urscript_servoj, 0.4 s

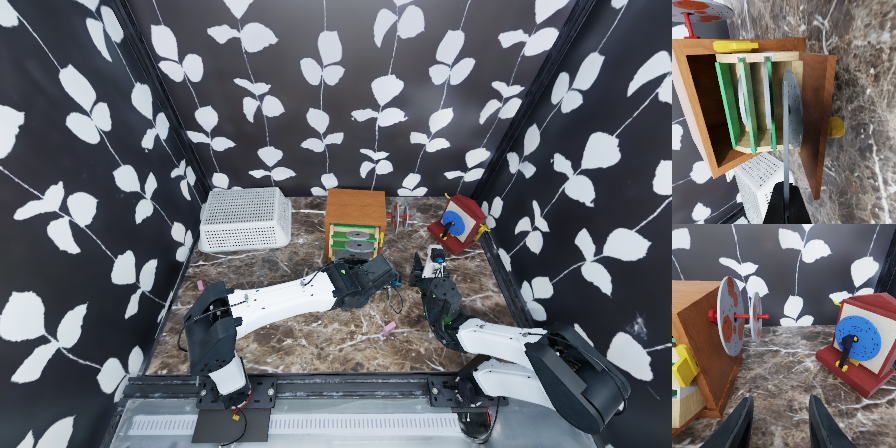R joints 31 70 12 52 35 3, 322 -219 173, 99 -7 -10, -7 -100 0, 42. L joints -64 96 78 -41 -40 43, 273 -7 189, 74 -7 -67, -67 6 -74, 3. Camera -122 56 856, 64 -1 -77, -1 -100 1
servoj([0.5463, 1.2221, 0.2152, 0.9082, 0.6135, 0.0538]) # right
rq_move(143) # right
servoj([-1.1184, 1.6731, 1.3677, -0.7150, -0.6962, 0.7455]) # left
rq_move(247) # left

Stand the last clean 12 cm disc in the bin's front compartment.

servoj([0.5463, 1.2238, 0.2152, 0.9082, 0.6135, 0.0547]) # right
rq_move(142) # right
servoj([-1.0616, 1.7292, 1.3415, -0.5893, -0.6703, 0.7984]) # left
rq_move(255) # left
